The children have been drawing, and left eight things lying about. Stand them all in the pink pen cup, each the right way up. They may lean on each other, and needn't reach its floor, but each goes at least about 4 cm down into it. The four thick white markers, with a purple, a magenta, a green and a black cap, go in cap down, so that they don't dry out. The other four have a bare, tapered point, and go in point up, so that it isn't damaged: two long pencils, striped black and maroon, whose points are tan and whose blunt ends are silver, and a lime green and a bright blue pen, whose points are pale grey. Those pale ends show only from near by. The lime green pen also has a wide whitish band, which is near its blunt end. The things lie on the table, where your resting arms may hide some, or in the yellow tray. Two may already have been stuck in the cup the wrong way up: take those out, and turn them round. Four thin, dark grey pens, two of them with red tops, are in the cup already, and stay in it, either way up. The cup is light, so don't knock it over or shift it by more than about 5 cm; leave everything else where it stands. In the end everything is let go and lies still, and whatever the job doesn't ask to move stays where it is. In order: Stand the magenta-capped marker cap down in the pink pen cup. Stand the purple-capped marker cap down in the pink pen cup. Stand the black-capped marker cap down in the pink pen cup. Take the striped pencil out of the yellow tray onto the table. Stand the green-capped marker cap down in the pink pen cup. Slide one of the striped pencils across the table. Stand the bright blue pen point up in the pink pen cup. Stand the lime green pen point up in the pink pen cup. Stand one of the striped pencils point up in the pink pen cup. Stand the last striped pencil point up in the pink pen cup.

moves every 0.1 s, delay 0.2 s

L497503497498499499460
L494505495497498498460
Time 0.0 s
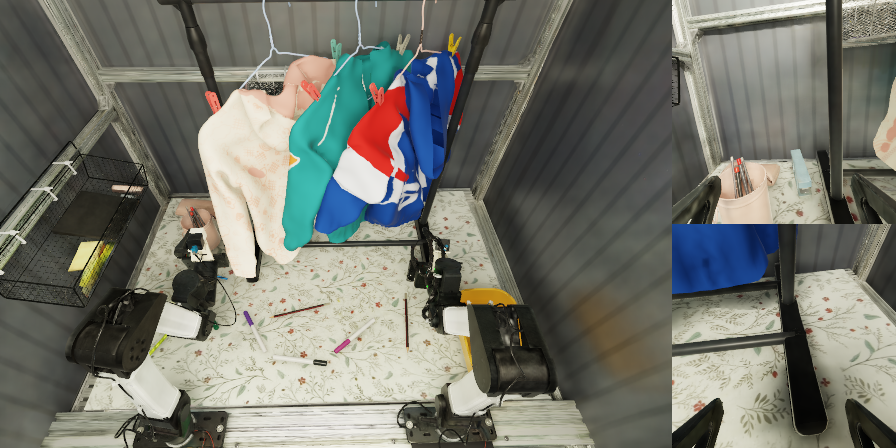C550 R563703385507544590599505490092 L411670389490481598599508512092

L486514486491494496461
L479519478488490494481
L482514481490491494490
L484520480488489493500
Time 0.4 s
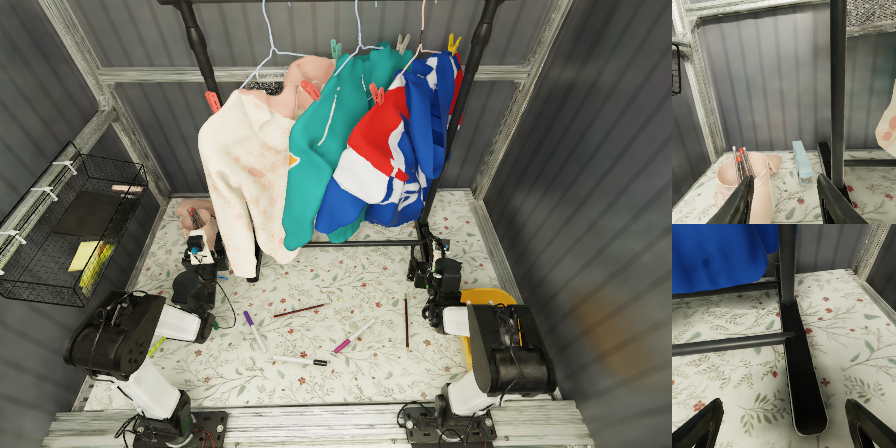C550 R563703385507544590599505490092 L410674387488487598599507513039

L486530477484487492500
L488528479486489493500
L493530477485488493500
L497535475483487492500
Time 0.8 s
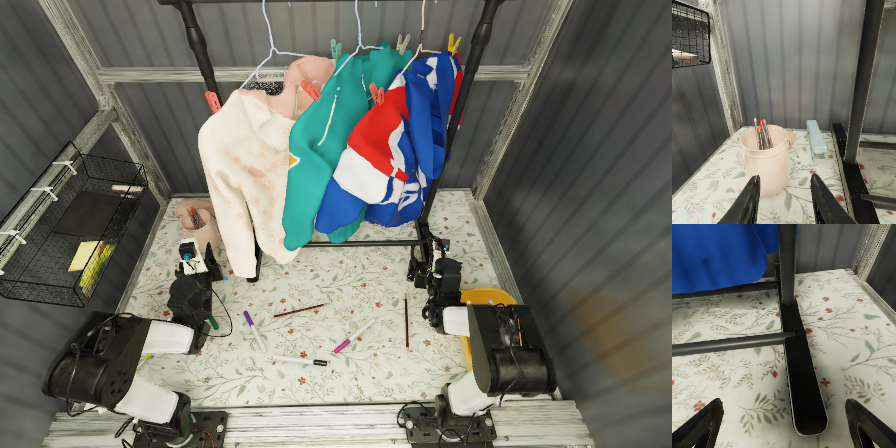C550 R563703385507544590599505490092 L405679380477499597597504523035

L499531478485489493500
L501532475486488494500
L504535473486487495500
L508537470485488495500
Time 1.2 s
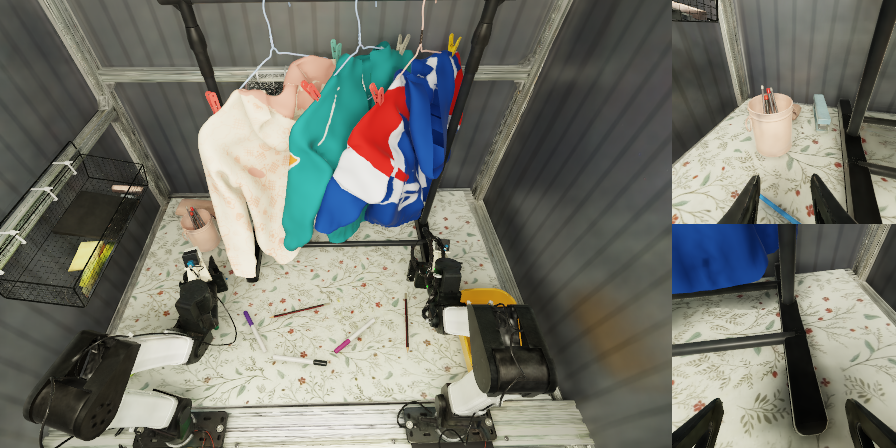C550 R563703385507544590599505490092 L407686374469514594595501531035

L509534467487489496500
L506531464488489497500
L508531462489490498500
L508531461489492499500
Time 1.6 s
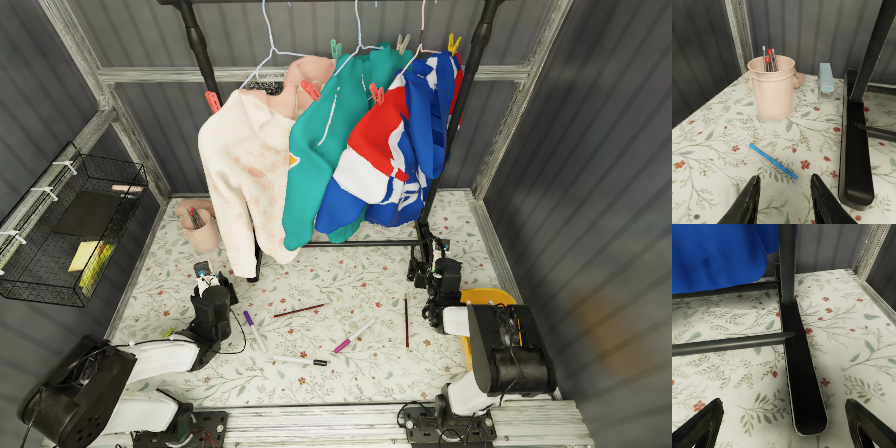C550 R563703385507544590599505490092 L413695366465528589593501536035

L507530460490494500500
L507527459491496501500
L500518469495495501500
L504514470495498502500
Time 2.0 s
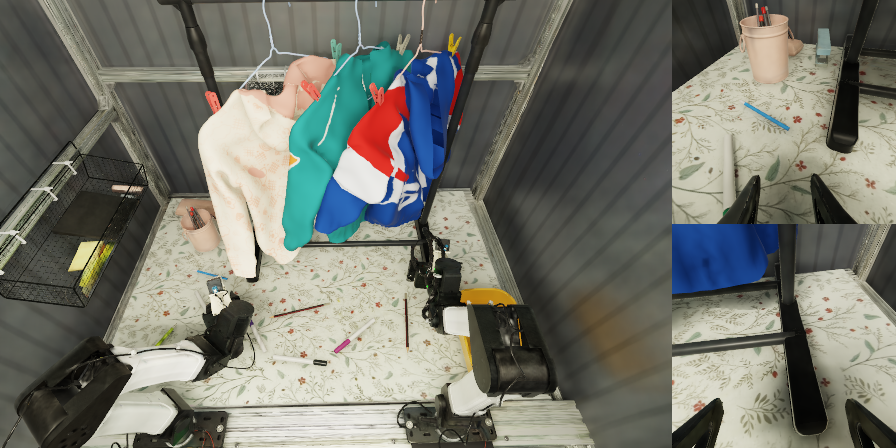C550 R563703385507544590599505490092 L420704356465538586593503536035

L509512470494502503500
L517511468494505504500
L524505474493507504500
L529499481492508505500
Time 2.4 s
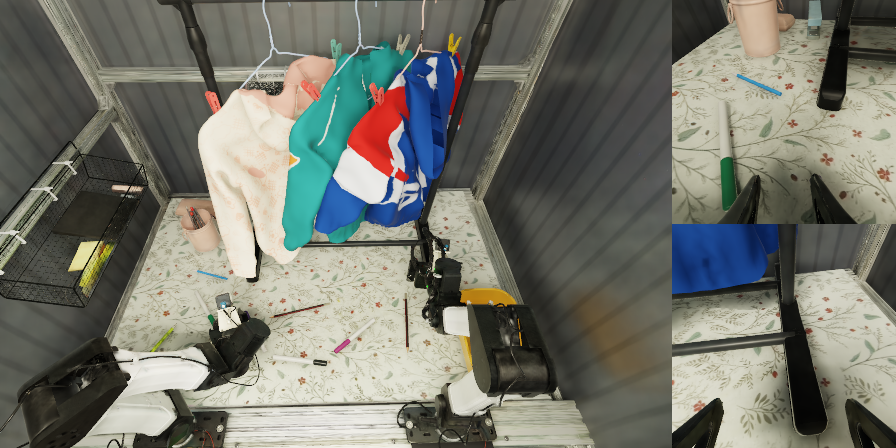C550 R563703385507544590599505490092 L426710347470544584595507531035

L527497486492508506500
L529498489490509507500
L531500490487511507500
L531500492487510507500
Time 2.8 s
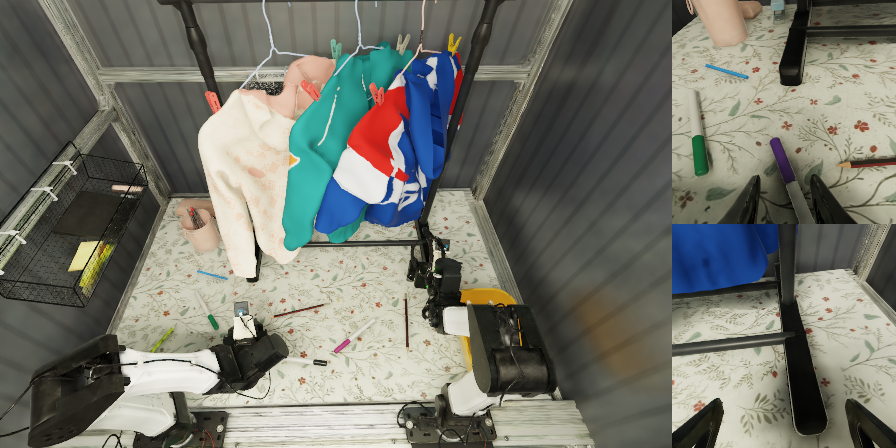C550 R563703385507544590599505490092 L438710341479550584598510518035

L534499493486512507500
L535500494485513508500
L531500494486513509500
L534499495486514509500
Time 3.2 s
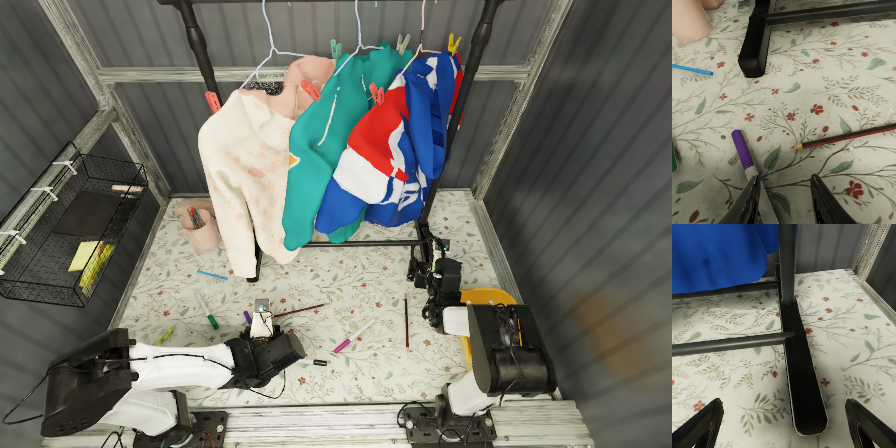C550 R563703385507544590599505490092 L450709340487559580599513506035

L536500495485516509500
L532500496486514509500
L534499496485515508500
L535499496484517509500
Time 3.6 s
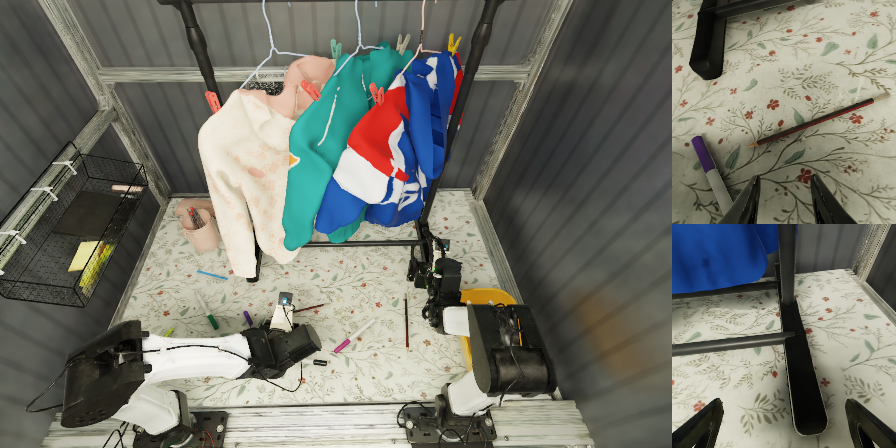C550 R563703385507544590599505490092 L462708340495568573598516492035

L530500496486515508500
L532500497485516508500
L533501496484517508500
L529501497486515508500
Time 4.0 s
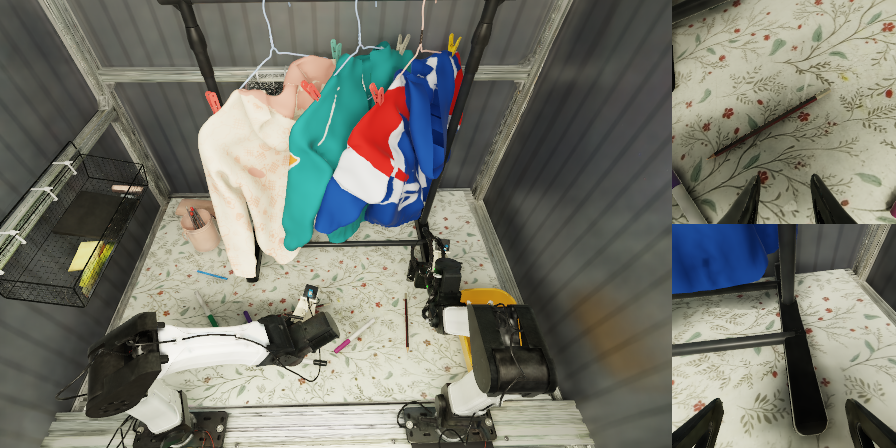C550 R563703385507544590599505490092 L475707340503577564595517475035

L529500499486515507500
L529501499484516508500
L524501499486514507500
L527502499485516507500
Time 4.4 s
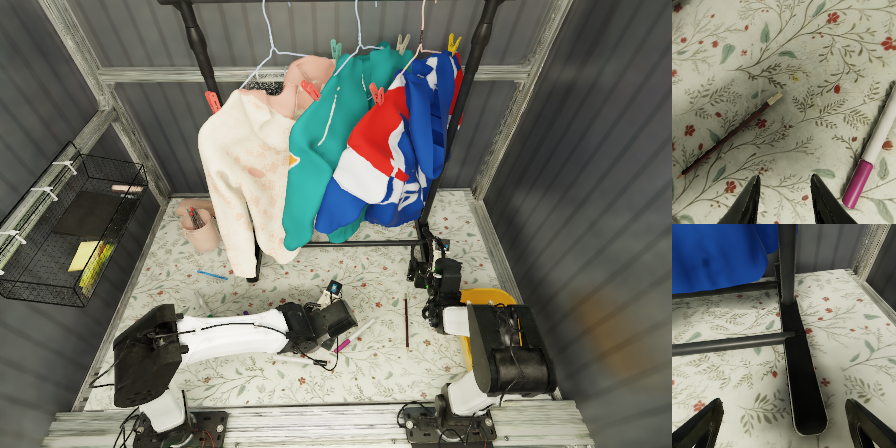C550 R563703385507544590599505490092 L488706340509584553590516459035

L528503497484518508500
L523503498486515507500
L521503497486515506500
L515504494486514507500
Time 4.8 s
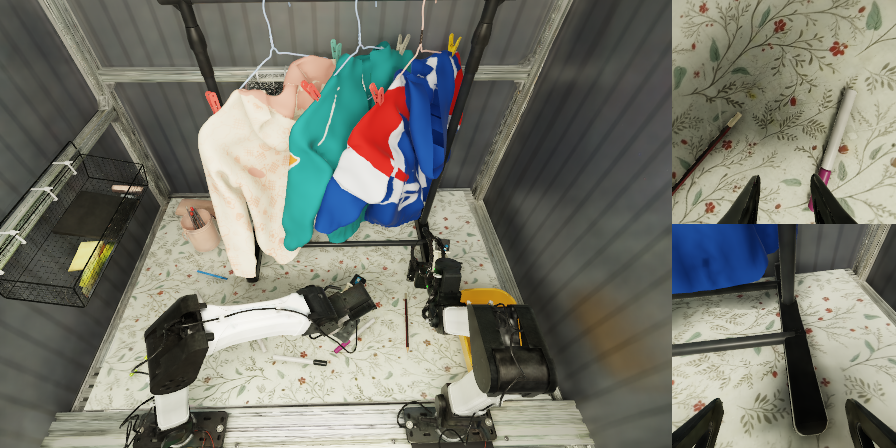C550 R563703385507544590599505490092 L500705342514591540582512444035

L518502497487514506500
L511503497490511505500
L506505495490510505500
L504504495491508505500
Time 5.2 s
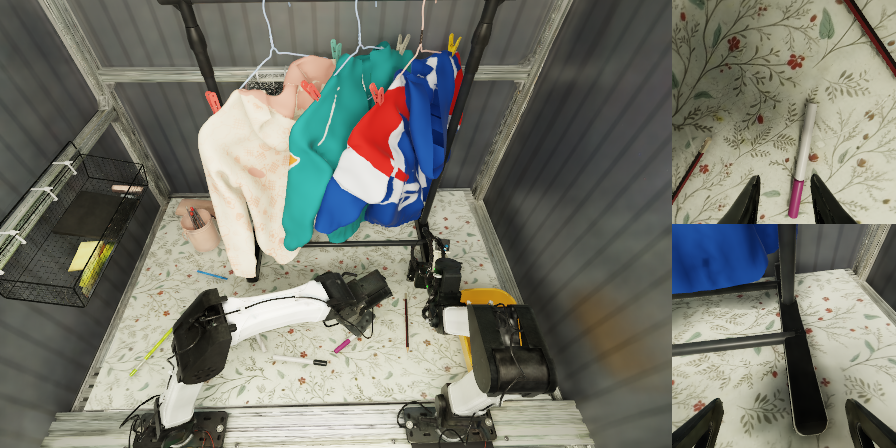C550 R563703385507544590599505490092 L509705342516594528574507433035

L506503498492507504500
L504504498493507504500
L502504498493506504500
L502504499494506504500
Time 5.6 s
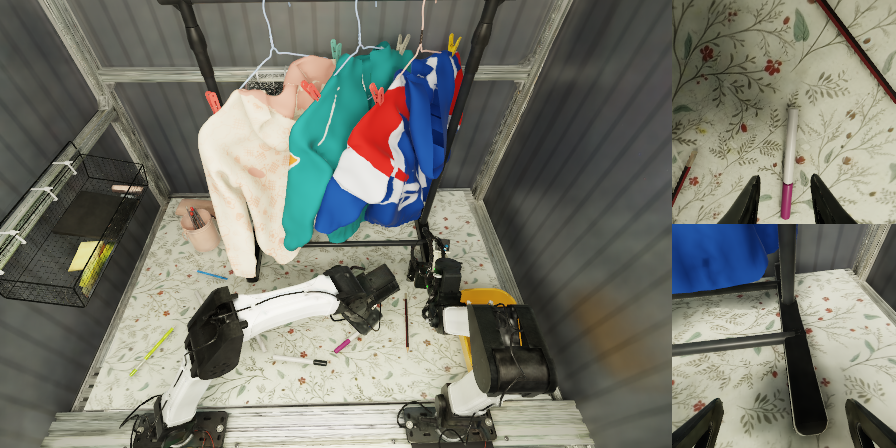C550 R563703385507544590599505490092 L513705341517596521568504427035

L503504499494505504500
L501504499494505504500
L498504499495504504500
L495504499496502503500
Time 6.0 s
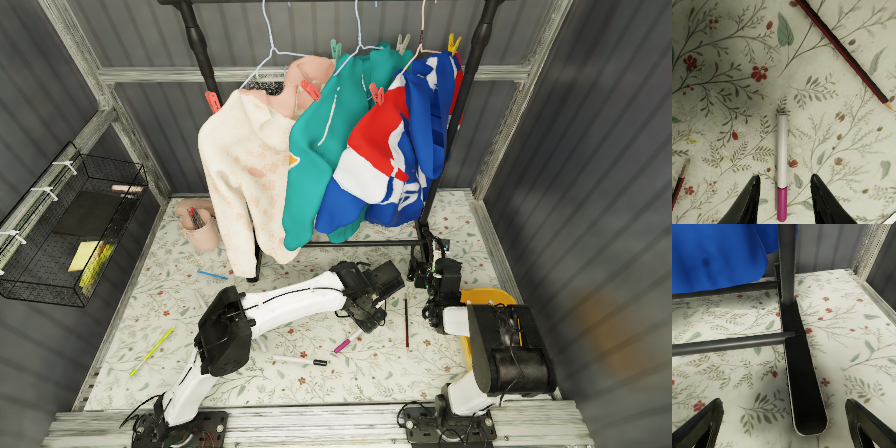C550 R563703385507544590599505490092 L516705341517597516564501424035

L493503500497501503500
L494503500498501503500
L494503500498501503500
L495503501498500503500
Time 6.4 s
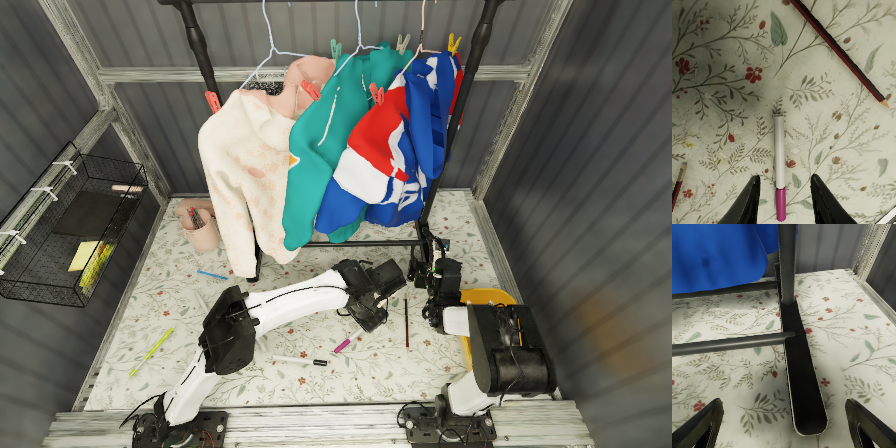C550 R563703385507544590599505490092 L516705341517598514563500422035

L496502501
L498502501
L498502499
L500501499
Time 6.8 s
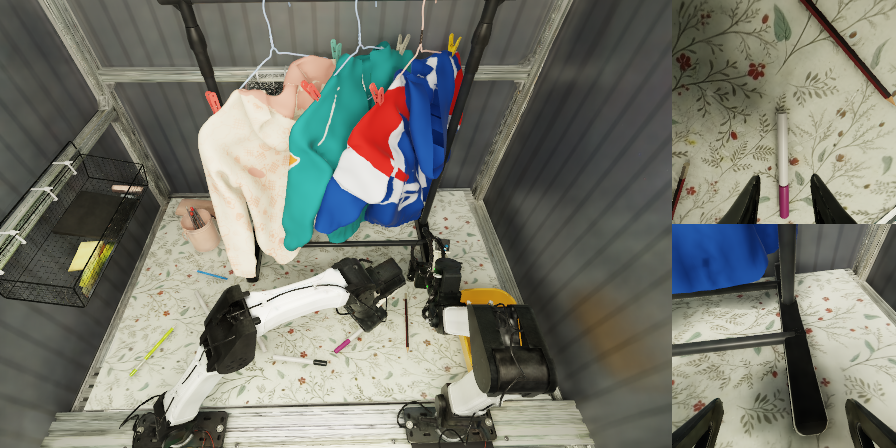C550 R563703385507544590599505490092 L515705341515598513563501422035

hold
hold
L505510504
L509520508
L509520508
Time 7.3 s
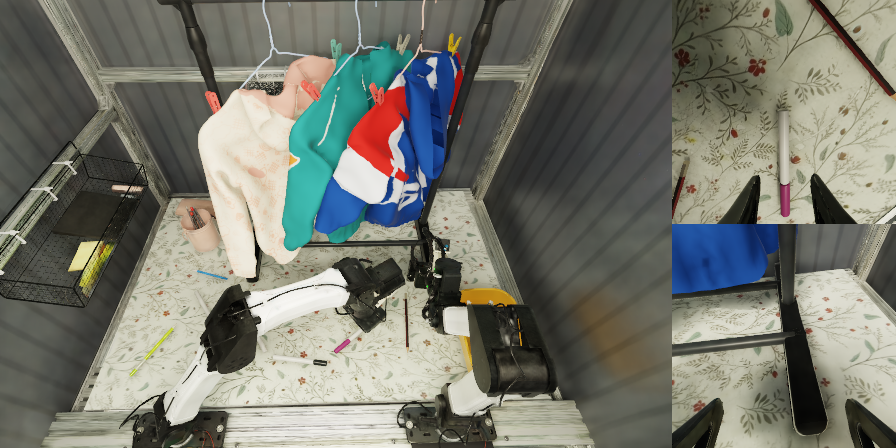C550 R563703385507544590599505490092 L515706341514598512563501422035

L510521510
L511515511502499497500
L513512512502499496500
L512510510502499496500
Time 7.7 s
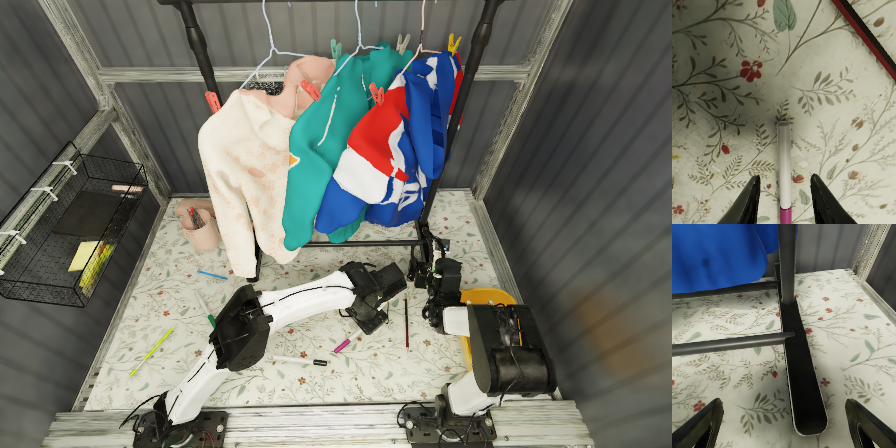C550 R563703385507544590599505490092 L516713342511599511563501422035

L509510508502499497500
L506509505
L505508504
L503510503
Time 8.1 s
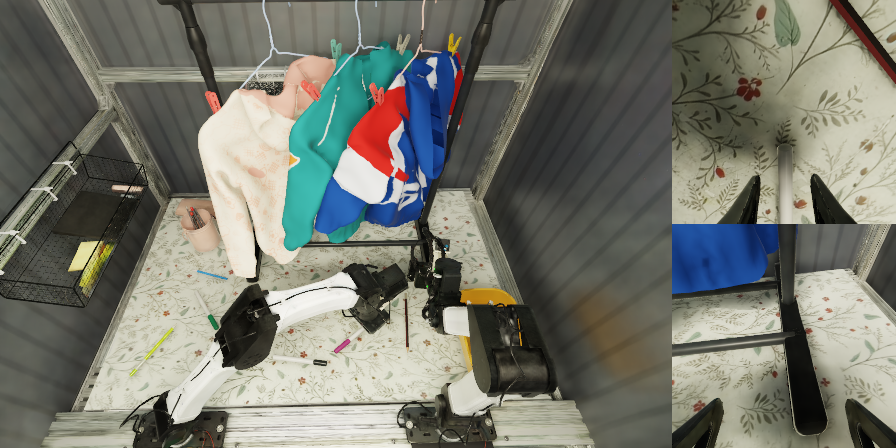C550 R563703385507544590599505490092 L518717344513598512563501422035

L501512501
L499515500
L498516500
L498514500
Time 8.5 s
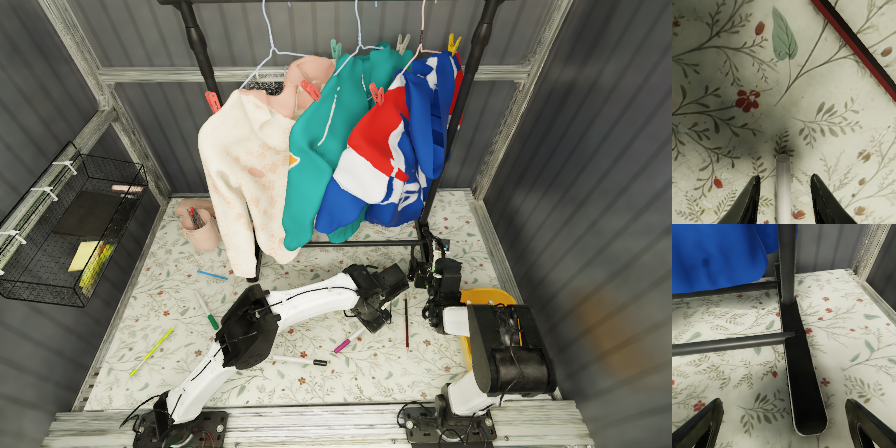C550 R563703385507544590599505490092 L520718345515598513563500422035

L498510500
L498508500
L498507500
L498507500
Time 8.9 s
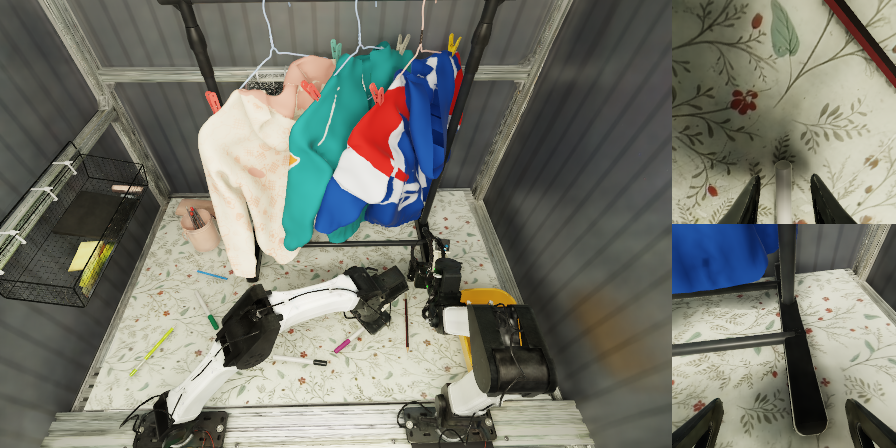C550 R563703385507544590599505490092 L520720345515598513563500422035

L498506499
L498505500
L499503500
hold
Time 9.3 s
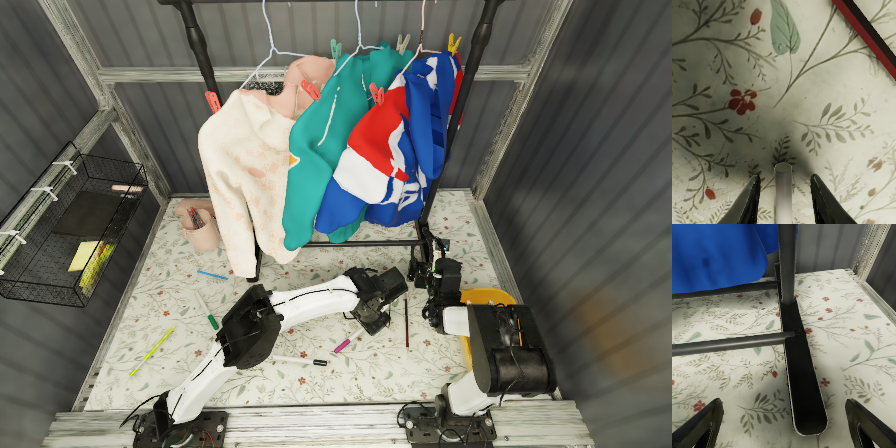C550 R563703385507544590599505490092 L519721345515598513563500422035

hold
hold
hold
hold
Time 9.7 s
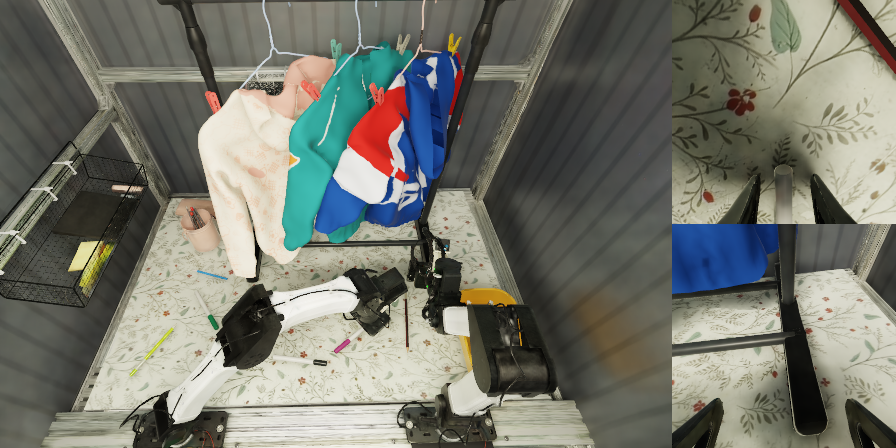C550 R563703385507544590599505490092 L519722345515598512563500422035

L499502500
L499504500
L499503500
L500503499
L500503499
L500503500
L500503499
L500503499
L500503500
L500503500
L500503499500500500466
L500503499500500500466
L498503499500500501487
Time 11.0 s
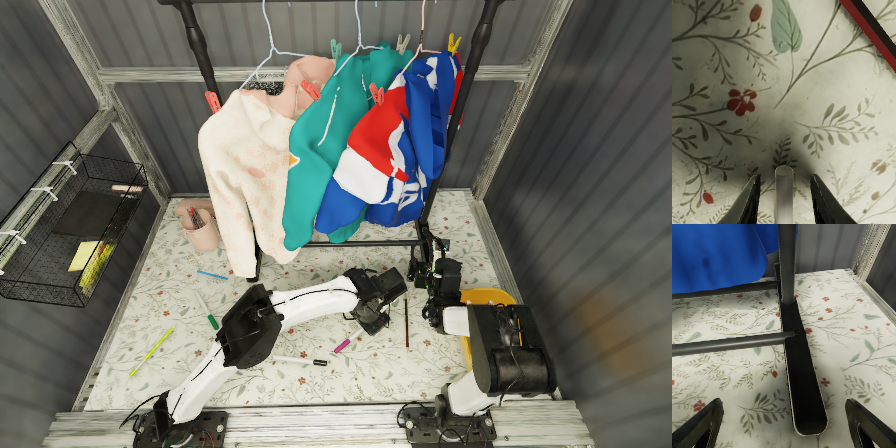C550 R563703385507544590599505490092 L519722345515598512563500423024

L498503498499500501490
L498503498499500501490
L498503498499500501490
L499496499
L500489499
L496474499500499501490
L493458499
L476446498505495499490
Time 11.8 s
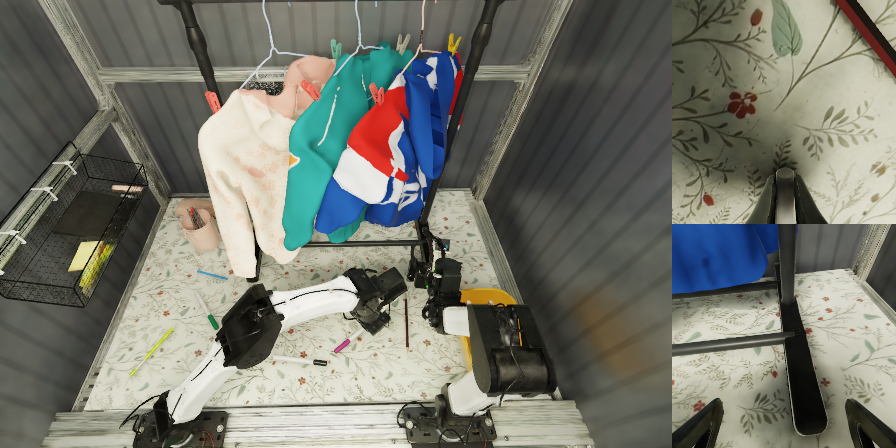C550 R563703385507544590599505490092 L519722345515598512563500423011

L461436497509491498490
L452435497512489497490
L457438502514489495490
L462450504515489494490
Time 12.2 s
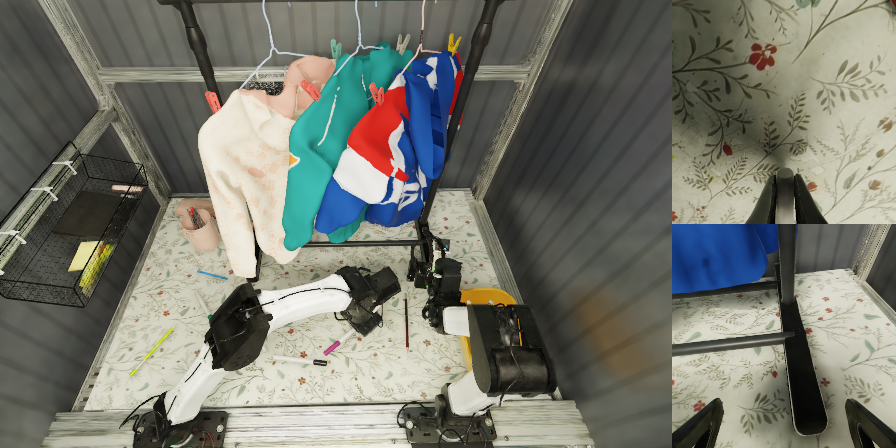C550 R563703385507544590599505490092 L510715342510599513566503425011

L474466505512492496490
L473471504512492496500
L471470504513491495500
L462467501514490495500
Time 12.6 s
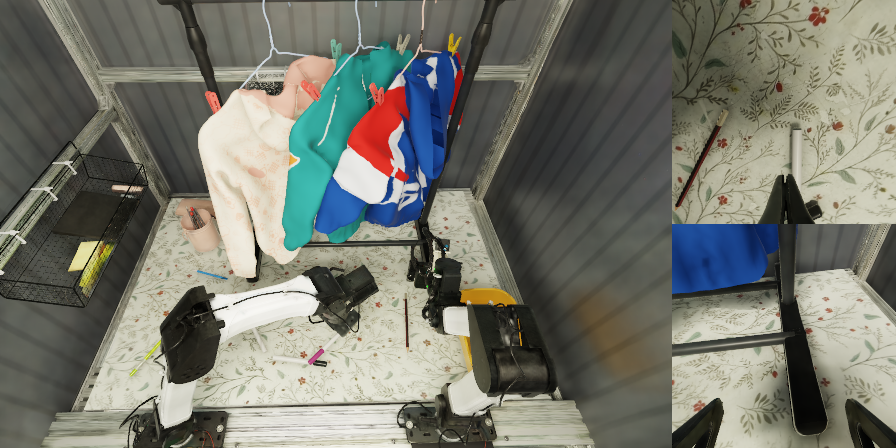C550 R563703385507544590599505490092 L497705341509597523572510431000

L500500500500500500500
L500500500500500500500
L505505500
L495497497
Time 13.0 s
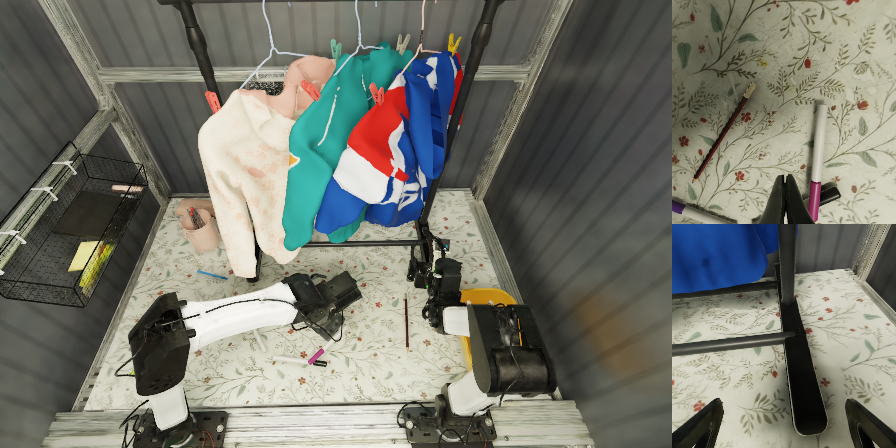C550 R563703385507544590599505490092 L490703339508595529576513436000

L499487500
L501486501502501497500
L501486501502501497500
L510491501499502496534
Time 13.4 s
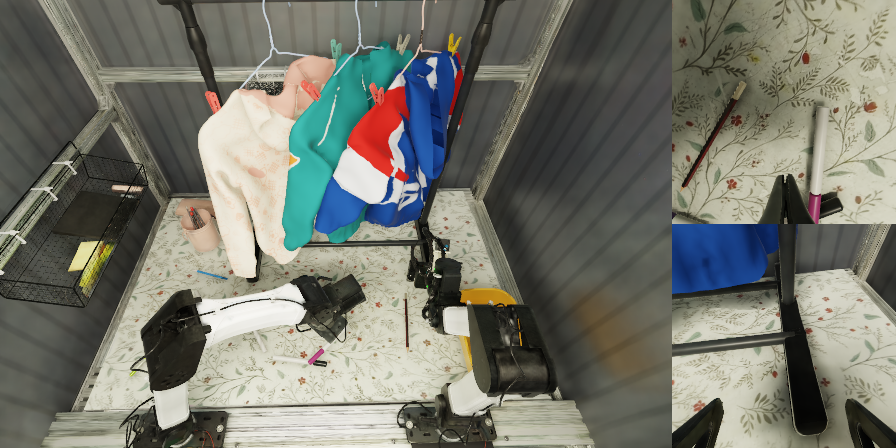C550 R563703385507544590599505490092 L489707339505596526575514435000

L520495502495503494534
L530502503492504492522
L534508505490504492500
L526513502491504495500
L517517500494503496500
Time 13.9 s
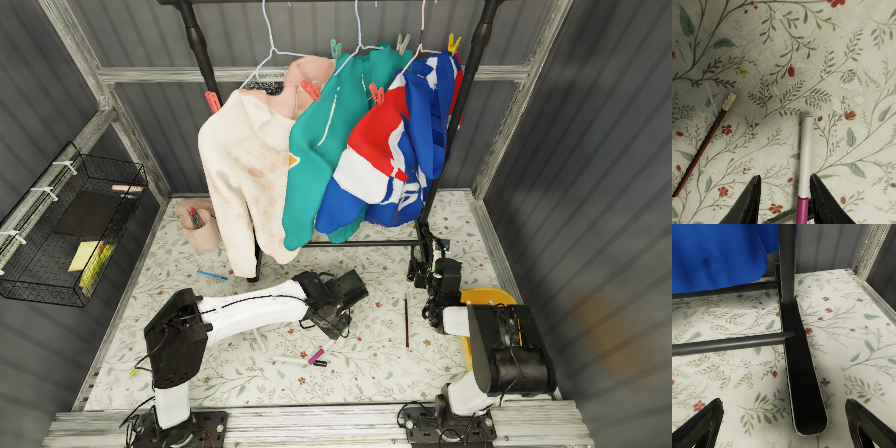C550 R563703385507544590599505490092 L494706339511597522575507434033

L511515499497503497500
L509514501499502497500
L504515501
L502517500
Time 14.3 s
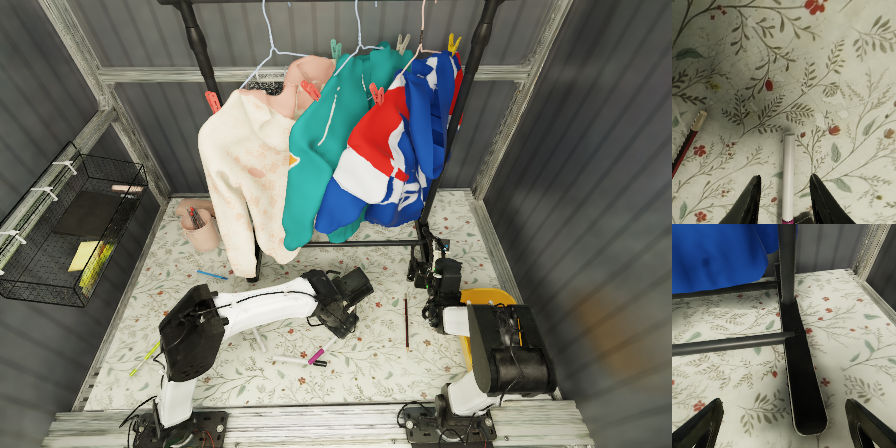C550 R563703385507544590599505490092 L499710339515598516574500433033

L502516501
L502516501
L502516501
L501517501
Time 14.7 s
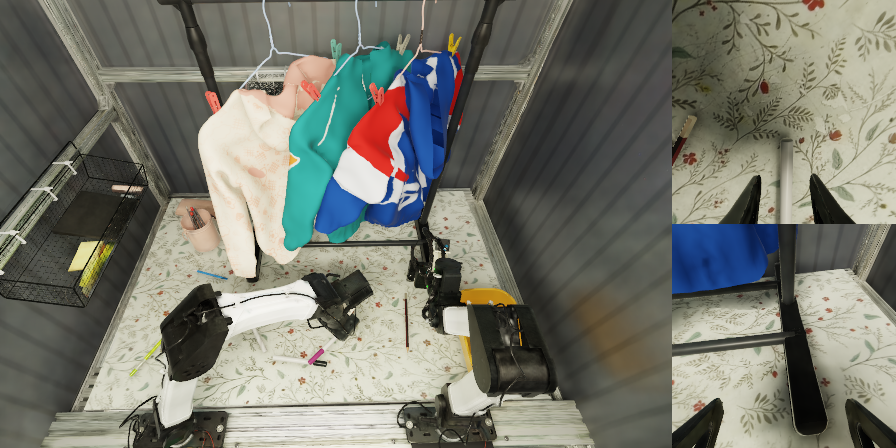C550 R563703385507544590599505490092 L499713339516597516574499432033

L501516501
L501513501
L501510501
L501508501
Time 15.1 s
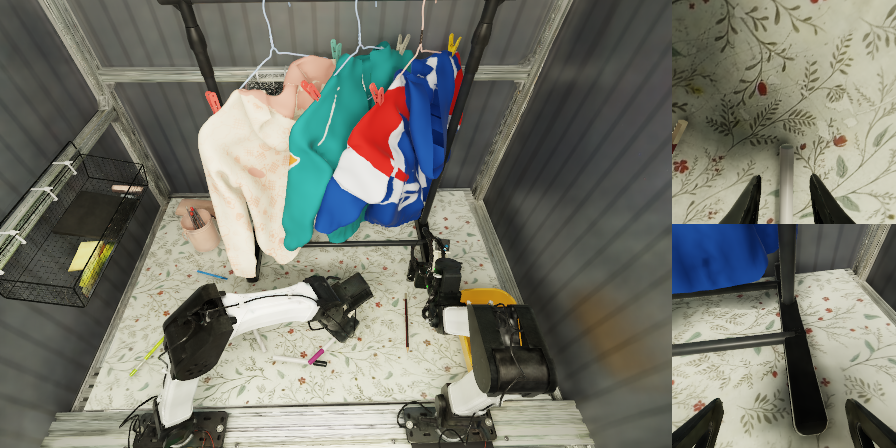C550 R563703385507544590599505490092 L499716339516597516574499432033

L500508500
L500507500
L500504499
L500501500
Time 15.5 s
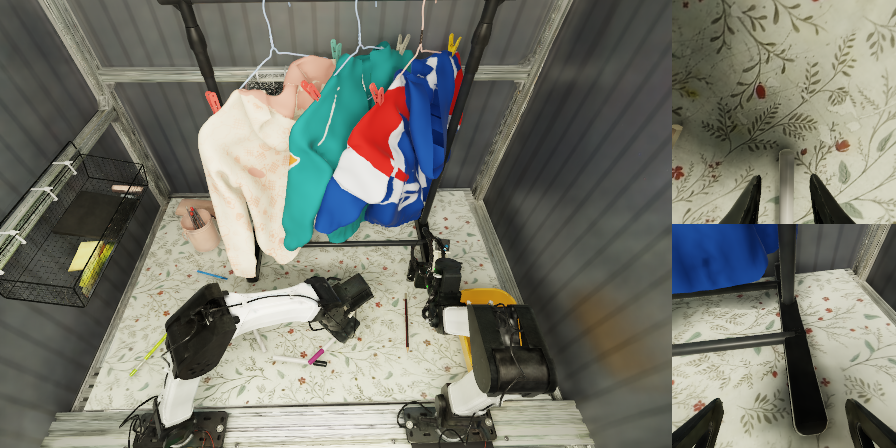C550 R563703385507544590599505490092 L499718339516597516573499432033

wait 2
L500503500
L500505499500500501500
L500508499499500502500
L500508499
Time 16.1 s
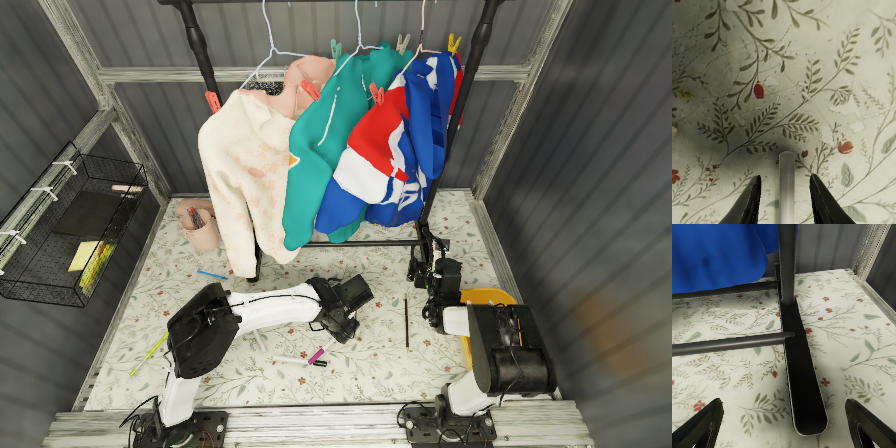C550 R563703385507544590599505490092 L499719339515598515573499432033

L500507499
L501504499500500501500
L502502500
L501501500
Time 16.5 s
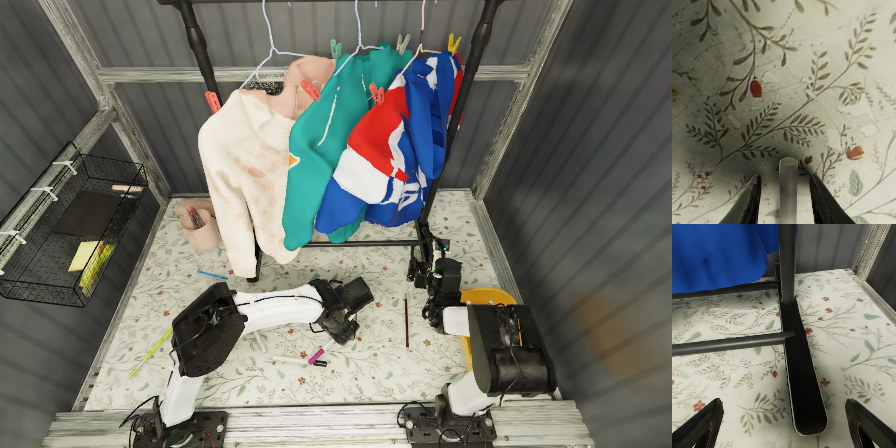C550 R563703385507544590599505490092 L499722339513598514573500432033

hold
hold
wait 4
L501500500500500501467
L501500500500500501467
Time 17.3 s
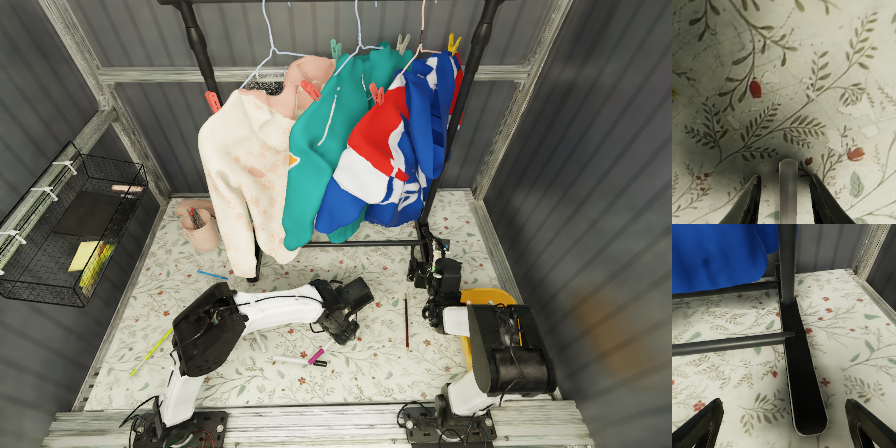C550 R563703385507544590599505490092 L499722339513598514573500432033

L501500500500500501487
L501500500501500501490
L501500500501500501490
L501500500501500501490
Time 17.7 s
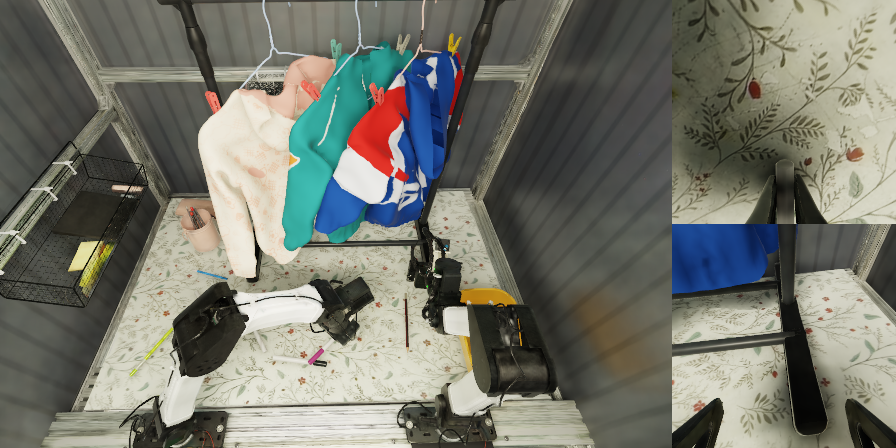C550 R563703385507544590599505490092 L499722339513598514573500431011

hold
hold
hold
hold
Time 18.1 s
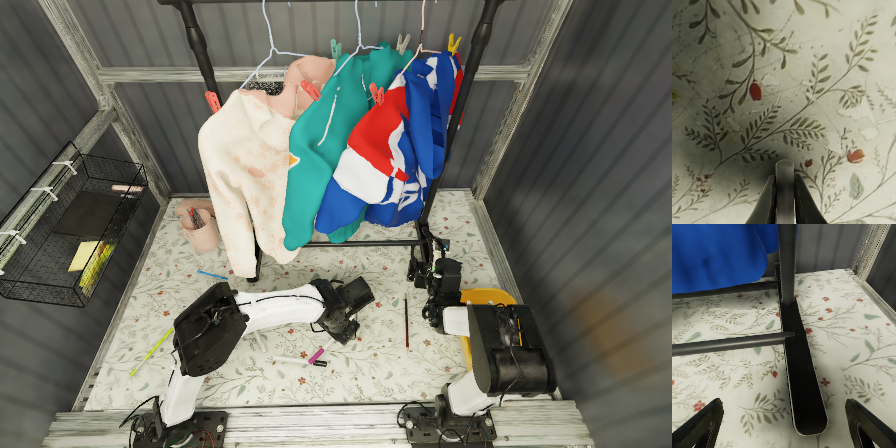C550 R563703385507544590599505490092 L499722339513598514573500432011

L500492501
L501485500
L492467500503498499490
L484451499506497498490
L471448498510494497490
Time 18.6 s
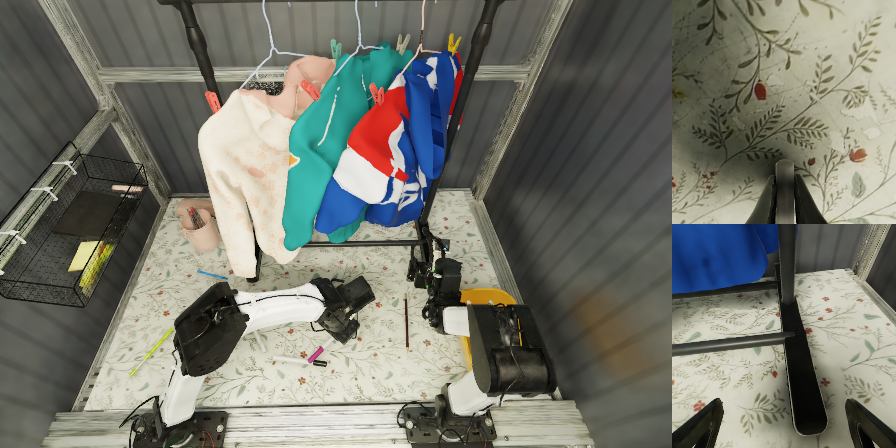C550 R563703385507544590599505490092 L499721340511598515573502432011

L462448498513492496490
L457458498515491496490
L469473500511493497490
L470479501512493496490
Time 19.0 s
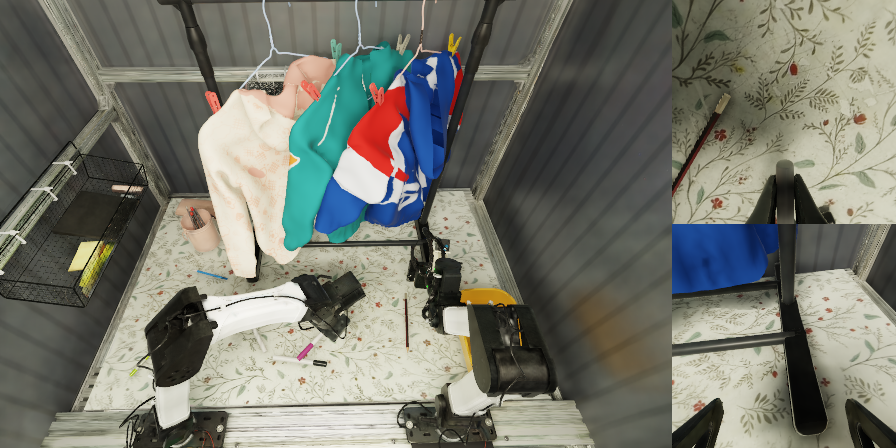C550 R563703385507544590599505490092 L490709339511597524576508435011

L468479502514492495490
L460477500516491495490
L473475503515493493490
L474475505515492492490
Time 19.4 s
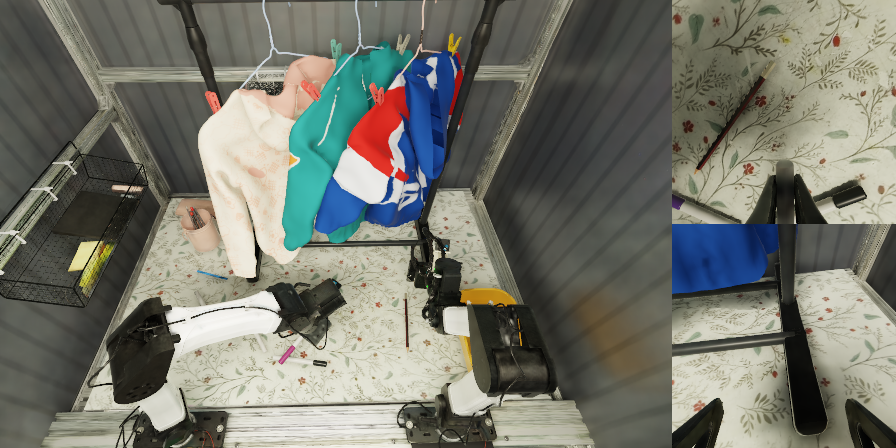C550 R563703385507544590599505490092 L478706338507594534579515441011

L470478505516492493490
L460480502516490494490
L470480503514492494490
L470479505515491493490
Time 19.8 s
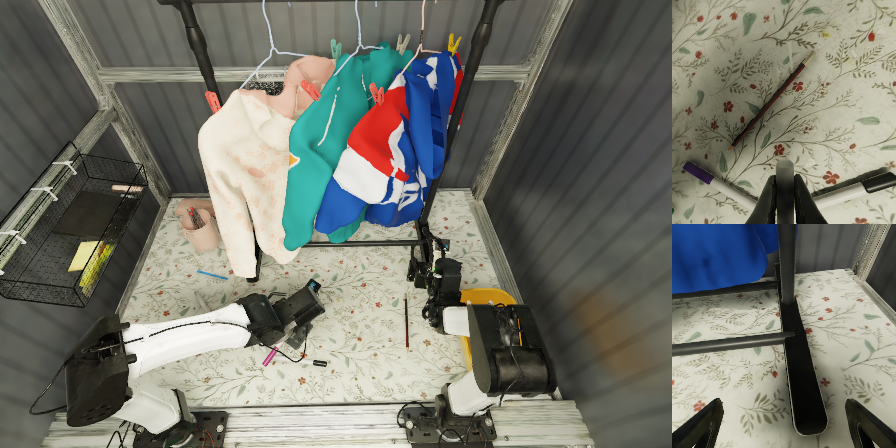C550 R563703385507544590599505490092 L468701337507589546583521448011

L467480506515491493490
L457481505516490493490
L467481505513491494490
L468481507514491494490
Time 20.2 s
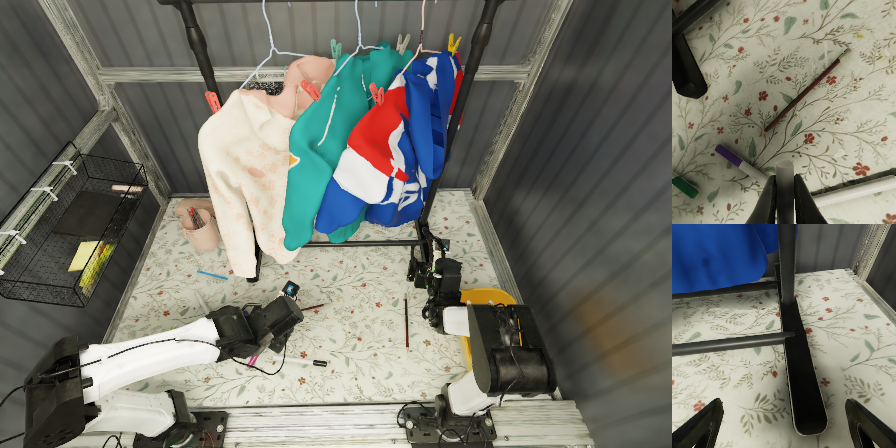C550 R563703385507544590599505490092 L457697337506582557587524456011

L466483508513491495490
L456484507514490495490
L466483507512492495490
L468483510512493495490
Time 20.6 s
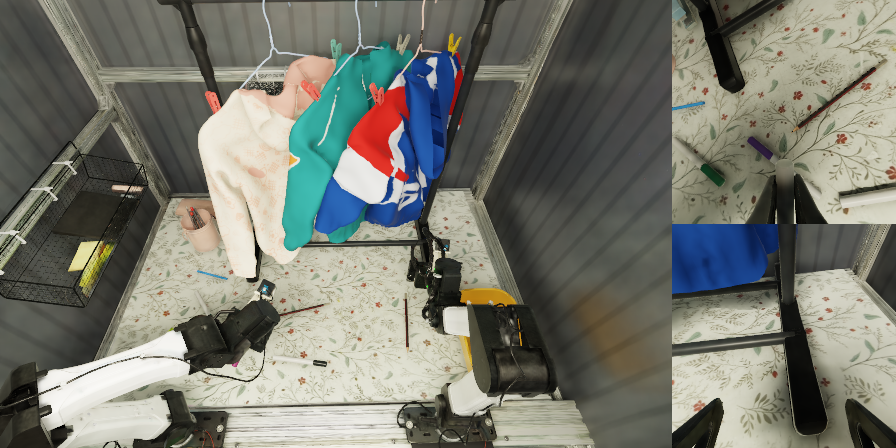C550 R563703385507544590599505490092 L446693338503575566591525467011

L467485513512493496490
L460486515513492496490
L472486512511495497490
L477484517511496496490
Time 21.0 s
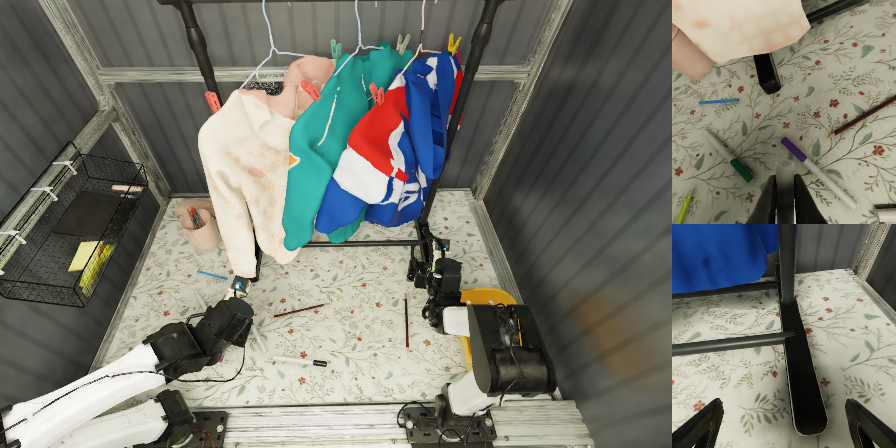C550 R563703385507544590599505490092 L434689340498568573595525479011

L479483523511497496490
L473483528512495495490
L484485522510499496490
L489481525512501495490
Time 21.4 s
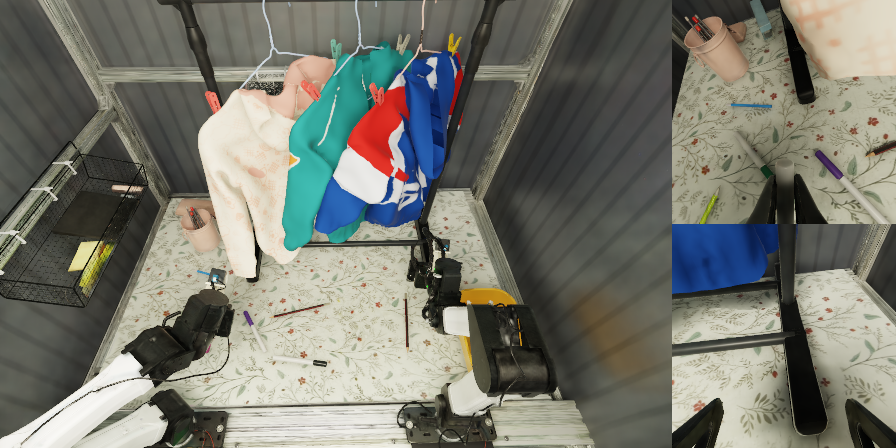C550 R563703385507544590599505490092 L422686346490562578596525492011

L490478530513502494490
L483476536514499494490
L490478530513501495490
L494475532514503495490
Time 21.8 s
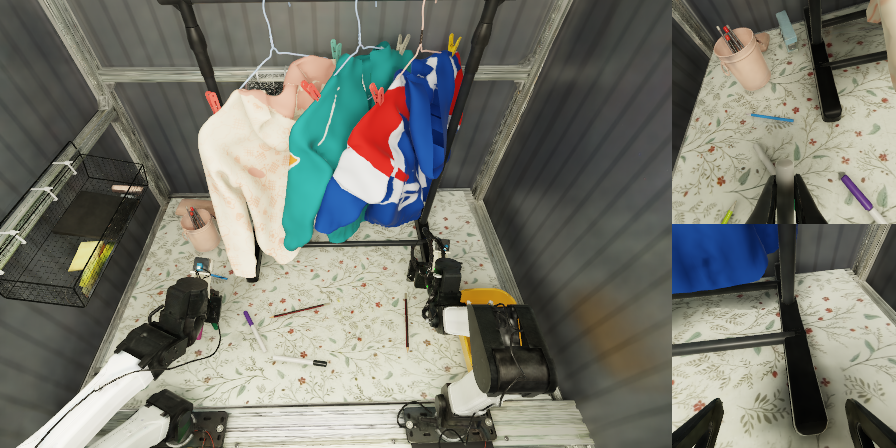C550 R563703385507544590599505490092 L414683353486557581597523501011

L493469535516503495490
L487461541519501495490
L493461534518502496490
L496456537520503496490
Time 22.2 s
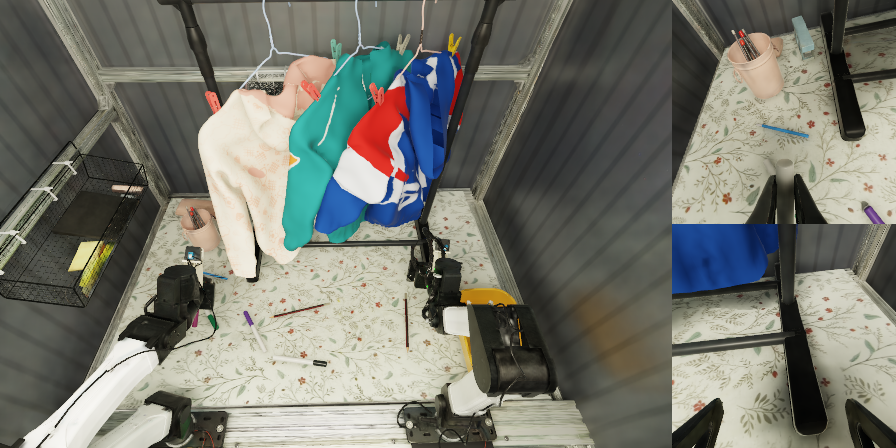C550 R563703385507544590599505490092 L408684361483556581597522506011

L496453539521503497490
L491451545521501497490
L494455536519502497490
L495452536520502498490
